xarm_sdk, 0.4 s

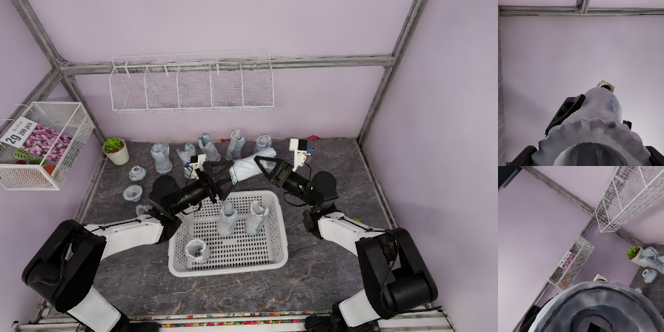R 367 -90 314, 54 81 22, 54 -13 -83, 55. L 354 -10 284, 45 -88 15, -5 14 99, 70. Camera -116 -50 876, 64 -1 -77, -3 -100 -1
right.set_servo_cartesian([366.9, -89.9, 313.7, -75.2, -30.8, -41.1])
right.set_gripper_position(530)
left.set_servo_cartesian([353.9, -10.5, 284.2, 81.3, 1.0, 26.8])
left.set_gripper_position(673)

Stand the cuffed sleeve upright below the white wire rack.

right.set_servo_cartesian([355.6, -79.2, 311.6, -76.3, -31.0, -36.7])
right.set_gripper_position(136)
left.set_servo_cartesian([329.1, 8.7, 282.1, 80.3, 0.7, 27.1])
left.set_gripper_position(849)
